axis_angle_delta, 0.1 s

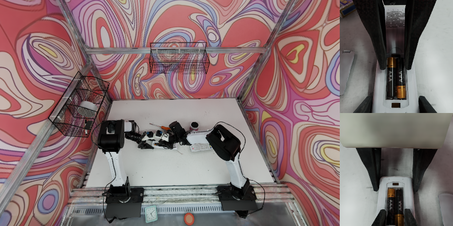R 301 121 35, 6 80 -60, 99 -10 -3, 19. L 306 172 16, -11 -80 -58, -99 11 2, 50. Camera -141 57 891, 64 -1 -77, -2 -100 -1

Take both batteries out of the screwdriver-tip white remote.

right position: 0.5 0.6 3.0; rotation: 0.72 -0.68 0.15 4.5; gripper: 1.6
left position: 0.1 0.6 -0.1; rotation: 0.43 -0.28 0.86 1.2; gripper: 0.9
